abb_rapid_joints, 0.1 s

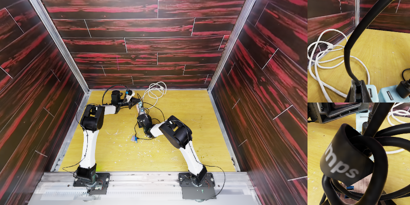R joints 45 126 64 29 24 15, 421 29 30, 83 26 -50, 30 -95 0, 49. L joints -10 139 89 33 61 14, 535 62 97, 30 -94 -17, -95 -31 2, 9. Camera -128 -64 891, 63 1 -78, 0 -100 -1
T_ROB_R: MoveAbsJ [45.0,126.0,64.2,28.7,24.1,15.0], vmax, fine, tool0;
T_ROB_R: g_MoveTo 48.5;
T_ROB_L: MoveAbsJ [-9.8,139.0,88.9,33.3,60.6,14.0], vmax, fine, tool0;
T_ROB_L: g_MoveTo 8.7;

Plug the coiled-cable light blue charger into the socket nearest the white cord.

T_ROB_R: g_MoveTo 4.3;
T_ROB_L: MoveAbsJ [-9.8,141.4,88.7,30.6,59.6,13.7], vmax, fine, tool0;
T_ROB_L: g_MoveTo 0.0;
